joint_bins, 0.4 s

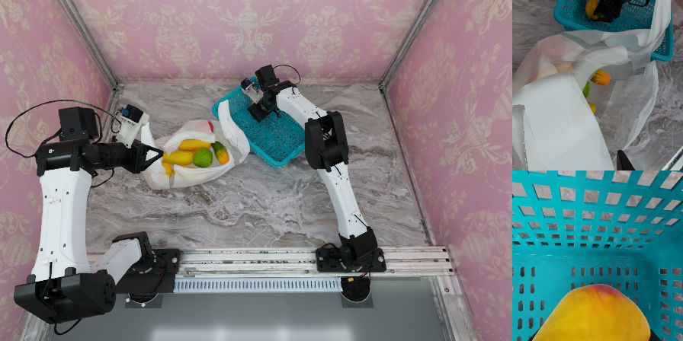R joints 25 146 128 -40 -3 -22, 554 -38 43, 45 26 -86, 70 -70 15, 61. L joints 11 56 64 -67 39 28, 228 239 260, 51 -54 -67, -53 -81 25, 28. Camera -164 -15 872, 48 -1 -88, -1 -100 1

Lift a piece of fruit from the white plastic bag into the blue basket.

128 131 125 135 128 128 207 128 128 128 128 128 128 49
